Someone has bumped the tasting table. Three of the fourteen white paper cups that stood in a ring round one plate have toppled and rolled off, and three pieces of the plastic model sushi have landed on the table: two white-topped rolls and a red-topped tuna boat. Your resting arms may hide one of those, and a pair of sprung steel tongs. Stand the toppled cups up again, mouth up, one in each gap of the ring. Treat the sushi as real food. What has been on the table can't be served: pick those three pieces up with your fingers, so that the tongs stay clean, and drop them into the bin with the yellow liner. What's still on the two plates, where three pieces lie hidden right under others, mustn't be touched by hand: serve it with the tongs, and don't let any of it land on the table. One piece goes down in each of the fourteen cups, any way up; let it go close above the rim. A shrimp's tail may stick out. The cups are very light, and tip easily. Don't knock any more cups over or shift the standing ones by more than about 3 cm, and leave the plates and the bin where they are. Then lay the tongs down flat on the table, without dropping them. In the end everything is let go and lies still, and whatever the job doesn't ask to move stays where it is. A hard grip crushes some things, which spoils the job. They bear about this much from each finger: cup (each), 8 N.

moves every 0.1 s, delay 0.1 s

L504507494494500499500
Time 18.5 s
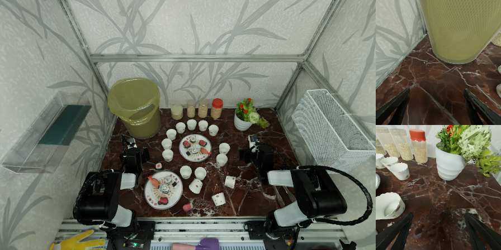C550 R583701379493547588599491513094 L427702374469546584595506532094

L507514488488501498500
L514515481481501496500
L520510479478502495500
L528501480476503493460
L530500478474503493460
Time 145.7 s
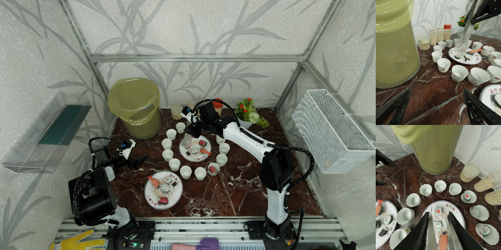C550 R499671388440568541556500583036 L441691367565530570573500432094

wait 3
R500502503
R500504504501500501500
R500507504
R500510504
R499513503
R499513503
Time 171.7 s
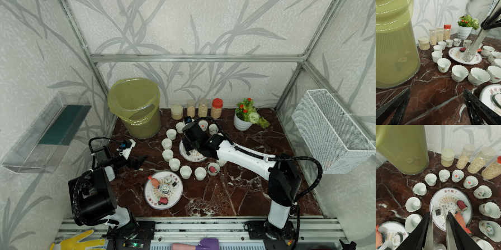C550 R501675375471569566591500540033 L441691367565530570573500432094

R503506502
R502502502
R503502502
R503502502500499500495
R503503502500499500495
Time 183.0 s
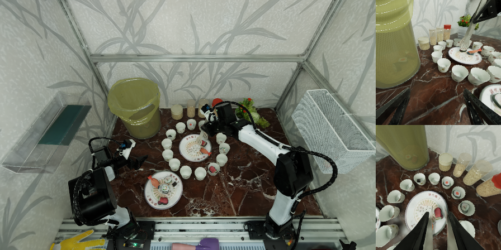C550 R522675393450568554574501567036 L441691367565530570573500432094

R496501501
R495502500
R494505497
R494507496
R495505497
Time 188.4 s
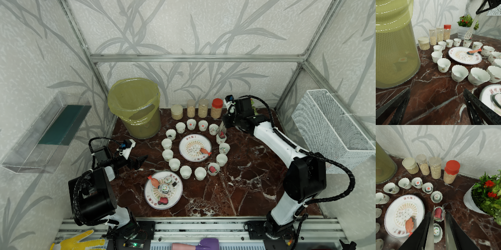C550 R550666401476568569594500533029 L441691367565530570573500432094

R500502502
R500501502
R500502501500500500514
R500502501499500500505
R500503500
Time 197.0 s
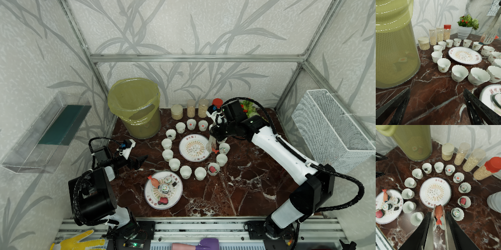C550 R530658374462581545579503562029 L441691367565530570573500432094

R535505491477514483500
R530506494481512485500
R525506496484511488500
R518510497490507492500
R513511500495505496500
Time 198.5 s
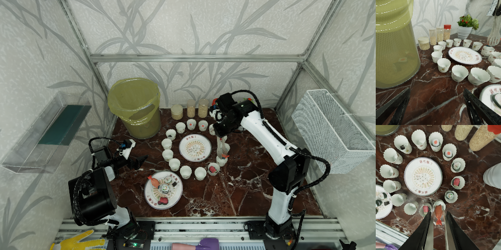C550 R539666376484595528587500548029 L441691367565530570573500432094

R502494498
R500498499
R500502500
R500503500
R500503500
R500503500
R500503500
R500502500
R500502500
R500502500
R500502500
R500505501
R500507503500500501500
R500510504
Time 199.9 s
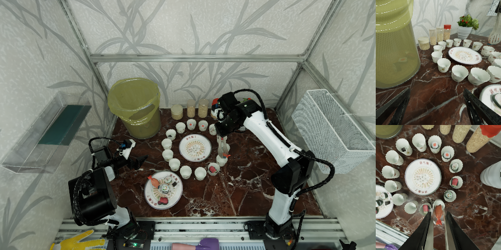C550 R540665376484594529588500548029 L441691367565530570573500432094

R499509505
R496505505
R495504505502499502500
R495503504
R496504503
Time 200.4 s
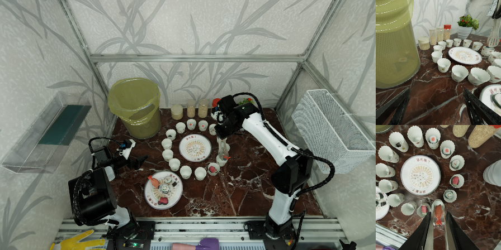C550 R541670376485595528588500548029 L441691367565530570573500432094

R497503502
R497499502
R496494502
R496493502502500502500
R497493502
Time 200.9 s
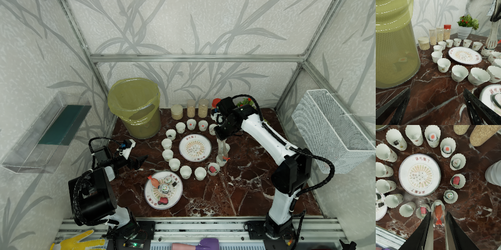C550 R540672377485595528588500548029 L441691367565530570573500432094

R497493502
R497493502502499501514
R497493502502499501505
R498494501
R498497500501500501495
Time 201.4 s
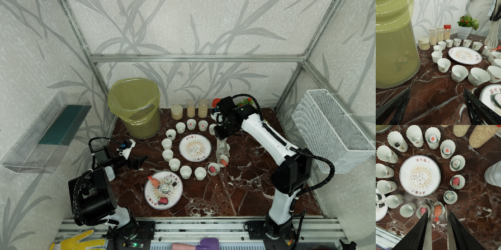C550 R540671377485595529588500548035 L441691367565530570573500432094

R499498500
hold
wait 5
R501493497499500500500
R503488494498500499500
R504482491497500498500
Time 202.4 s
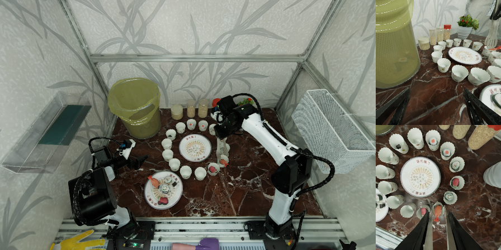C550 R540668378484594531588500548035 L441691367565530570573500432094

R506482488494500497500
R505481488493500496500
R503482490491499496500
R493493492493497497500
R485504492495494499500
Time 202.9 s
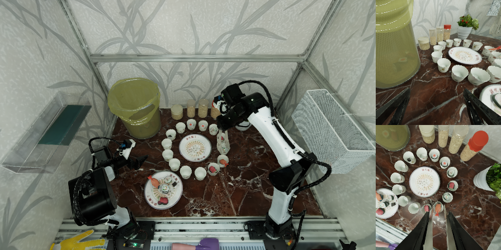C550 R540650378481591537588500547035 L441691367565530570573500432094

R472516483496490500500
R460517477499486503500
R448516468501481505500
R442508464505479508500
R437502462507477510500
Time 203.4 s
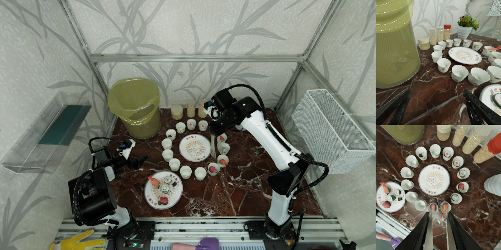C550 R526655368473591531579502562035 L441691367565530570573500432094

R435503461507477510500
R435506460506476510500
R435508460506476509500
R435509459506476509500
R435507458507476510500
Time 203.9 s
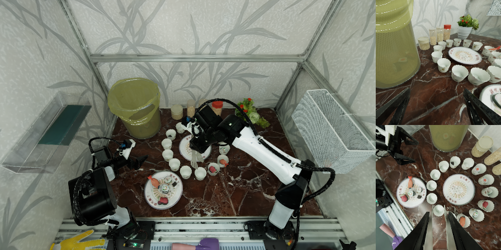C550 R501656350455585527556503583035 L441691367565530570573500432094

R436506458506476510500
R438506458506477510500
R442507462506478508500
R445514465505480506500
R454523473503483503500
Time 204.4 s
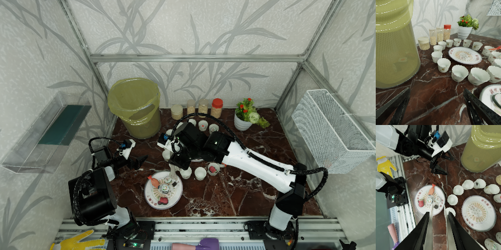C550 R480654333438576519530501595035 L441691367565530570573500432094

R461526479501486502500
R471528488501491502500
R478529493500495502500
R486537495499496499500
R492541495498497497500
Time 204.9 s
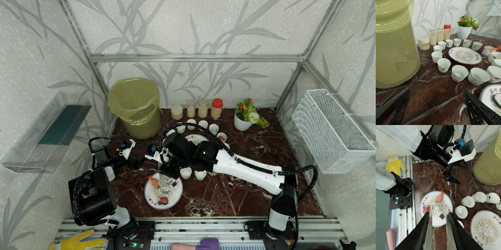C550 R472660328434574514520499598035 L441691367565530570573500432094

R493533496498497497500
R493525496498497498500
R492517496
R493517496
R494518496499498498500
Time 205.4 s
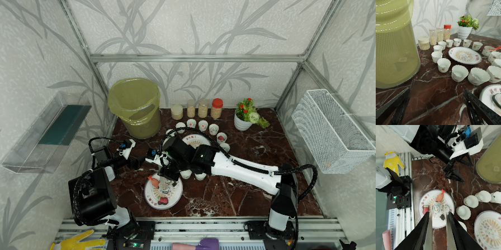C550 R471664327434574514520499598035 L441691367565530570573500432094

R494519496498498498500
R495517496498498498500
R496514498
R499508499
hold
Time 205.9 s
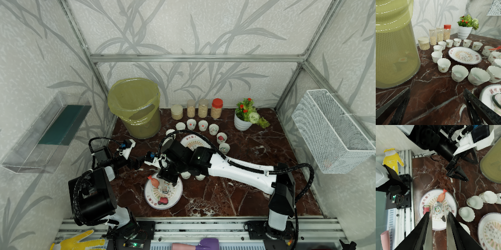C550 R470669326436576511518501598035 L441691367565530570573500432094

hold
hold
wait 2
R500501497
R500503494
R500502495
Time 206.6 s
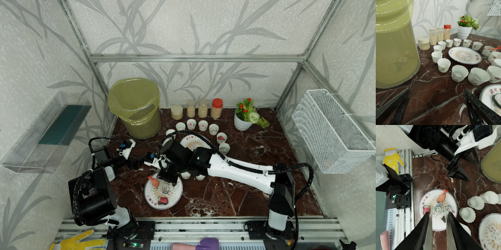C550 R470669326436576511518501598035 L441691367565530570573500432094

R500499497
R500495501
R500495502
R500497503
R499500503502502502500
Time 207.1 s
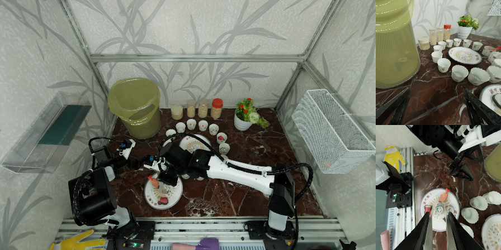C550 R470670324436576510517501599035 L441691367565530570573500432094

R500503503
R500506503
R501504502
R501503502501502501500
R501500502
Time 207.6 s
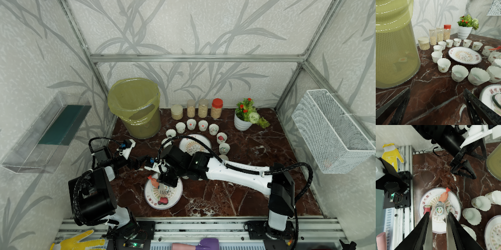C550 R470675324436576510517501599035 L441691367565530570573500432094

R501496503
R500494503
R501494503
R501495503501502501495
R502495503501502501495
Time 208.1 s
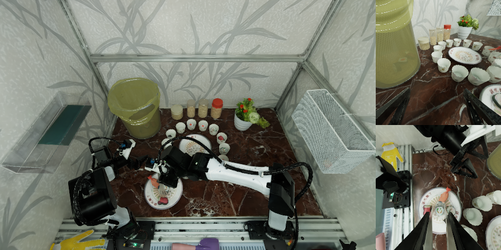C550 R470675324436576510517501599033 L441691367565530570573500432094

R501495502501502501494
R502495502501501501495
R502495501
R501495500
R501496500
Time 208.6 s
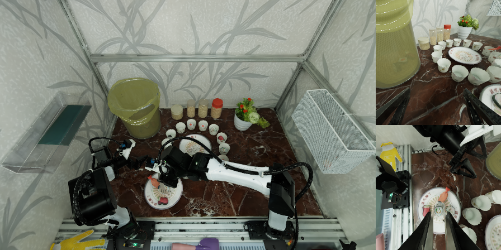C550 R470675325436576511517500598029 L441691367565530570573500432094

R500496501500500501507
R500498500
R502493500499500499500
R504488499499500498500
R505479499499500497500
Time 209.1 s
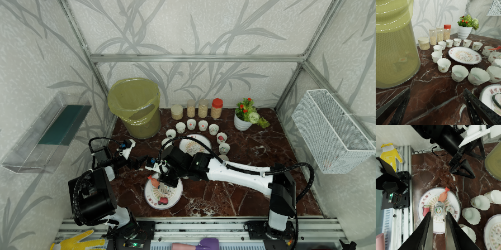C550 R470674325436576511518500598029 L441691367565530570573500432094

R506471499498501496500
R507468503499502498500
R508473507499504498500
R517486515499509498500
R523491522499513498500
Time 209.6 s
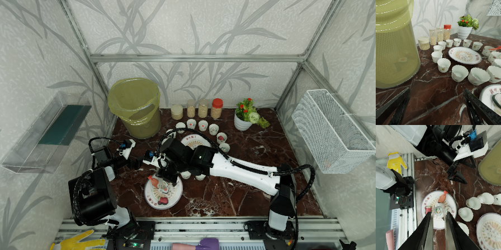C550 R470662325435575513519500598029 L441691367565530570573500432094

R536496534499519499500
R545500541499523499500
R548504543499524498500
R544503543500523499500
R535503537500519500500
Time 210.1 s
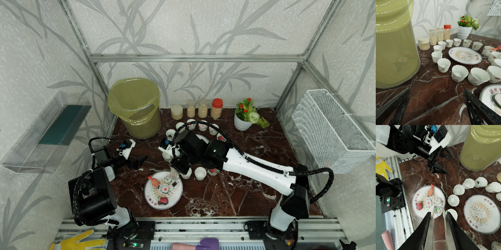C550 R486660338441575528544501590029 L441691367565530570573500432094

R528505531500516500500
R517507522501510500500
R509510515501506501500
R505515509501503500500
R504518507500502499500
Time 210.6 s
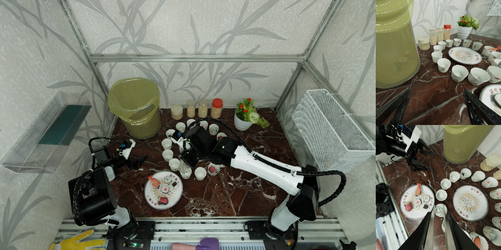C550 R494663345445576536555500584029 L441691367565530570573500432094

R503512506
R502505507
R501501507
R501500506
R501501506
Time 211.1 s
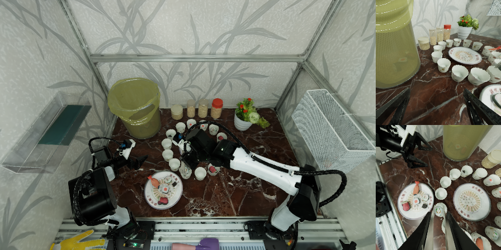C550 R495666345445576536555500583029 L441691367565530570573500432094

R502501505
R502501505
R501502503
R500502501
hold
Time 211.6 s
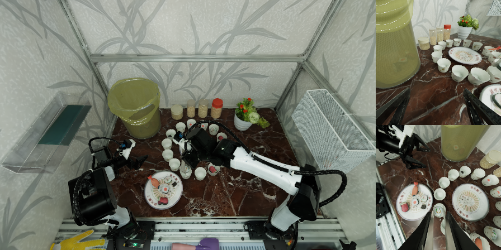C550 R495666347446575537556500583029 L441691367565530570573500432094

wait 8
R500505501
R501508502
R501507501
R501504502
R500499502
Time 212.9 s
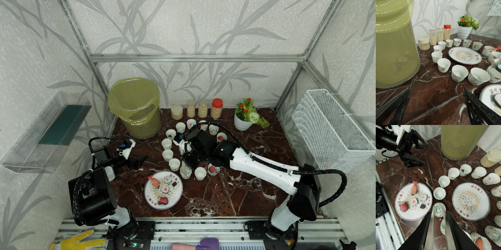C550 R496668346446576536556500583029 L441691367565530570573500432094

R500499502
R500499502500500501514
R500499502500500501505
hold
R500500500500500500495
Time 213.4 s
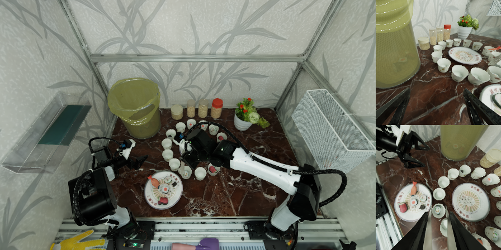C550 R495668347446575537557500582035 L441691367565530570573500432094

hold
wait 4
R502495497499500499500
R503489495498499498500
R499483493498497498500
R494476491499496499500
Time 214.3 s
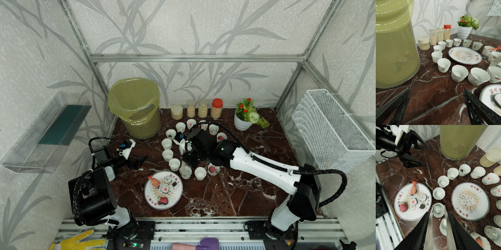C550 R496666347447576537557500582035 L441691367565530570573500432094

R482480483500490500500
R474490475499485499500
R462501462498479498500
R455505454498475497500
R454504453499474497500
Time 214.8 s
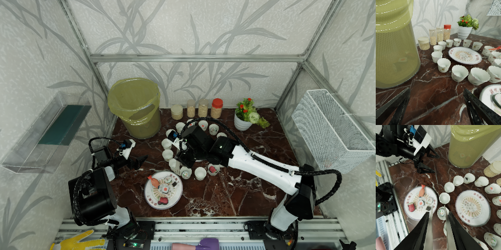C550 R486660340440575529543500590035 L441691367565530570573500432094

R455501455499475498500
R463502464499479499500
R469504471499483499500
R479510480500489500500
R483513487500493502500
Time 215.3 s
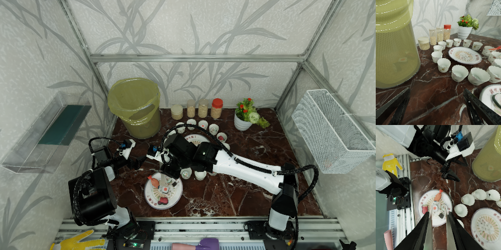C550 R472662328435575515522499598035 L441691367565530570573500432094

R491519490499496501500
R495525491499497499500
R497517492499497499500
R495507493499497500500
R494498494500497502500
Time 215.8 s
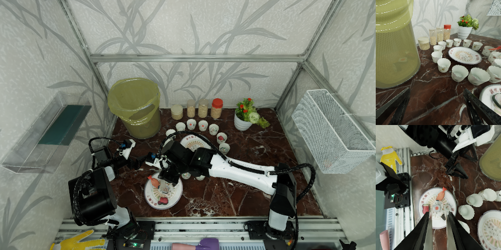C550 R471669327437576513520500598035 L441691367565530570573500432094

R494498494500497502500
R495499494
R495500494
R496500494
R498501495
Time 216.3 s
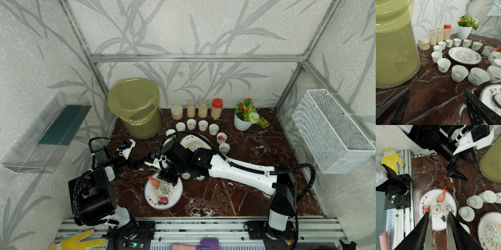C550 R470668326435575512519500598035 L441691367565530570573500432094

R499501497
hold
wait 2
R499504500
R497506499
R497510499
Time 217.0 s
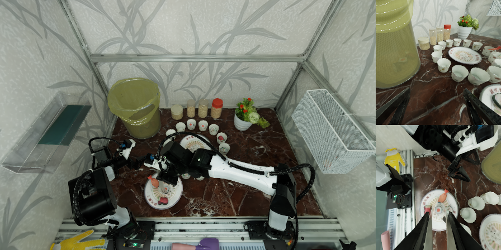C550 R470668325434575511517500598035 L441691367565530570573500432094

R498514499
R499517500
R500517501
R499515501
R499514502
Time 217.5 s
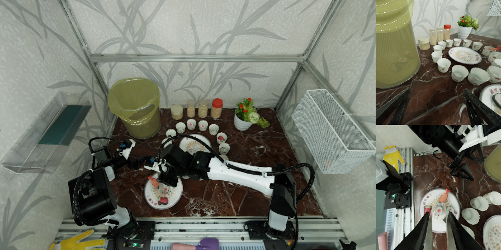C550 R470673324435575511517500599035 L441691367565530570573500432094

R499514501
R500516501
R500512501
R500507501
R499501502
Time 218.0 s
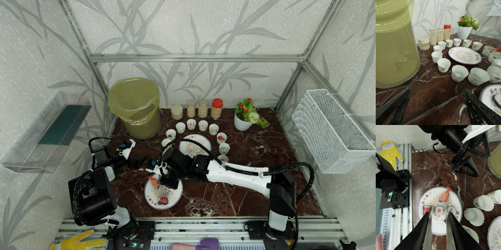C550 R470677324435575511517500599035 L441691367565530570573500432094

R500502502
R501502501500501499495
R501503501500501499495
R501503501500501499494
R501503501500501499494
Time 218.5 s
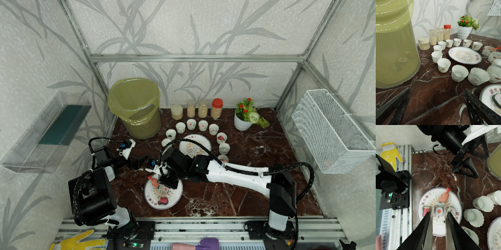C550 R470677324435575511517500599030 L441691367565530570573500432094

R501503501500501499495
R501503501
R501503501
R501502501500501499507
R501502501
R501502500
R503497500499501498500
R505492499499501497500
R507482498498501496500
R508473498498501495500
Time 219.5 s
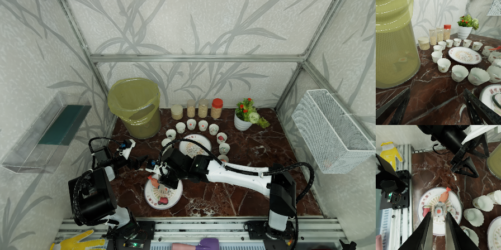C550 R470677324436576511517500599029 L441691367565530570573500432094

R506462499498501497500
R506457500
R510463504500504501500
R514471509500506502500
R528481515500511501500
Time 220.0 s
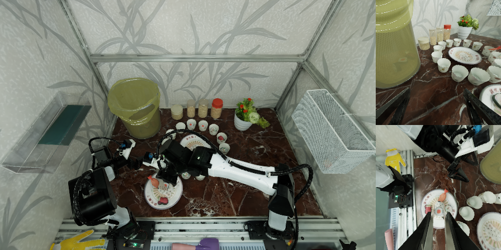C550 R470665325437577512519500598029 L441691367565530570573500432094

R539480519500514503500
R556479527501519504500
R564475533502522505500
R565473535503523506500
R563474535503523506500
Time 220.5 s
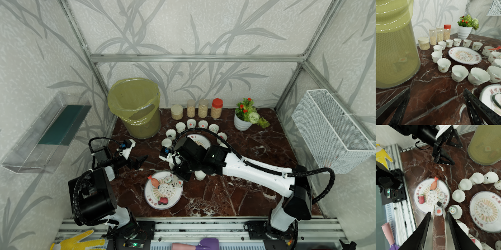C550 R490666333444579523539500592029 L441691367565530570573500432094

R558479532503522506500
R555482529503520505500
R544484523503516505500
R535484520503513505500
R522488514504509505500
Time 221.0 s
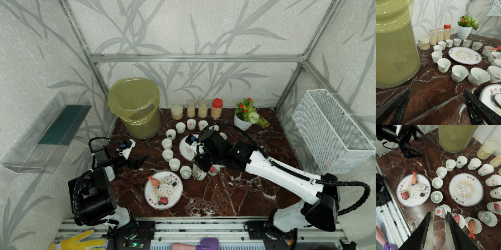C550 R510665343450579537559500580029 L441691367565530570573500432094

R513491510504505506500
R508497506504503505500
R507499504503502504500
R505492504503502505500
R503485505504502505500
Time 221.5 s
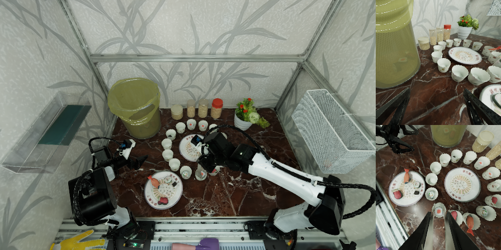C550 R514671343453580537562500578029 L441691367565530570573500432094

R502480505505502506500
R502480505504502506500
R503481504504502506500
R504482504504502505500
R503484503503501504500
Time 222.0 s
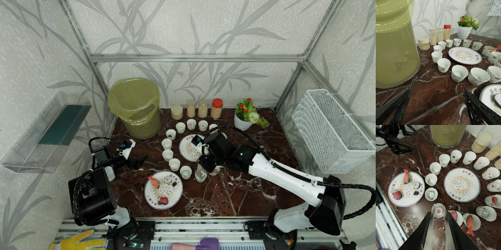C550 R514669344451578540563500578029 L441691367565530570573500432094

R502490503502501503500
R500497502
hold
hold
hold
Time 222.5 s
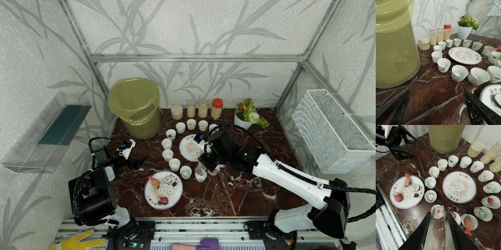C550 R514666345449575542564500577029 L441691367565530570573500432094

hold
R499501498
R499502497
R499504495
R500506493
R501506494
R501503495
R500501496
R499501496
